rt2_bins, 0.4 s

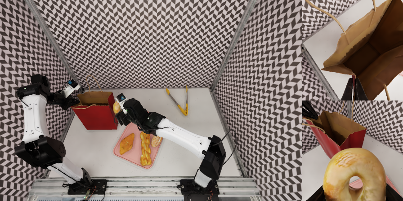R 309 102 288, 63 62 -48, 70 -71 1, 76. L 373 367 288, 50 -35 -79, -63 -77 -6, 2. Camera -104 -58 878, 63 1 -78, 0 -100 -2

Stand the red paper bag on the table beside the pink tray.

0 123 132 137 133 123 140 61 126 128 123 128 129 125 253
